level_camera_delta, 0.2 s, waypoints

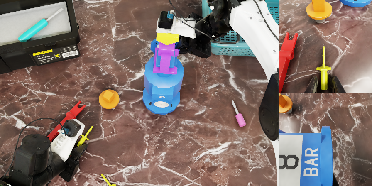R 89 760 461, -56 83 3, 9 2 100, 9. L -166 844 232, 45 65 62, 81 0 -59, 26. Camera 857, -1 91 41, 100 1 0

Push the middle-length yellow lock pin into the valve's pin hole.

R504500502500501499491 L501497504501499500500
